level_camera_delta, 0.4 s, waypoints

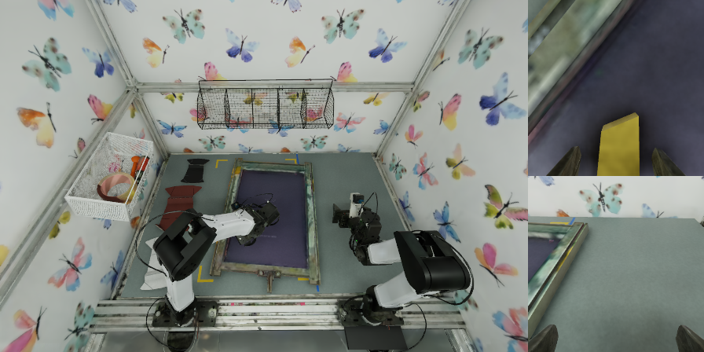R 336 779 474, -4 33 94, 100 0 4, 94. L -73 835 396, -25 89 38, 83 -1 55, 58. Camera 870, 0 78 63, 100 0 0

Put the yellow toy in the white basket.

R500500500500500500500 L502510503498501500502
